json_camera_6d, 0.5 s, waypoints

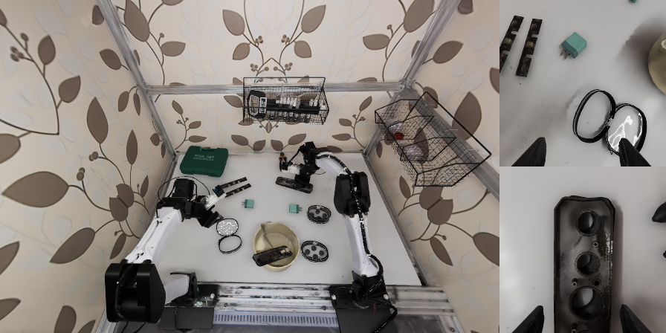R 237 80 1061, -30 54 79, 32 -72 62, 62. L -135 183 831, 52 25 82, 59 58 -56, 62. Camera 887, -4 -66 -75
{"right": {"position": [0.237, 0.080, 1.061], "rotation": [-0.899, -0.436, -0.037, 0.323, -0.718, 0.617], "gripper": 0.062}, "left": {"position": [-0.135, 0.183, 0.831], "rotation": [0.613, -0.775, -0.155, 0.594, 0.581, -0.557], "gripper": 0.062}}

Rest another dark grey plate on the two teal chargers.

{"right": {"position": [0.237, 0.085, 1.067], "rotation": [-0.898, -0.440, -0.027, 0.329, -0.710, 0.622], "gripper": 0.063}, "left": {"position": [-0.135, 0.183, 0.831], "rotation": [0.613, -0.775, -0.155, 0.594, 0.581, -0.557], "gripper": 0.063}}
